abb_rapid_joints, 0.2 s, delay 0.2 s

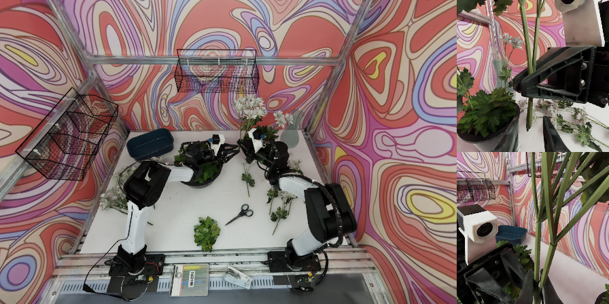R joints 14 89 45 45 -36 2, 410 -106 255, 65 76 2, 76 -65 -1, 4. L joints -32 124 72 65 46 -7, 407 -88 214, 20 -97 15, -98 -21 -3, 27. Camera -145 -34 857, 64 -2 -77, -2 -100 1
T_ROB_R: MoveAbsJ [14.2,89.0,45.3,45.4,-36.0,1.6], vmax, fine, tool0;
T_ROB_R: g_MoveTo 4.1;
T_ROB_L: MoveAbsJ [-32.2,124.2,71.9,65.3,46.2,-6.8], vmax, fine, tool0;
T_ROB_L: g_MoveTo 27.3;

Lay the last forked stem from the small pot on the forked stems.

T_ROB_R: g_MoveTo 2.2;
T_ROB_L: MoveAbsJ [-33.7,125.1,75.0,61.8,44.1,-5.2], vmax, fine, tool0;
T_ROB_L: g_MoveTo 27.6;
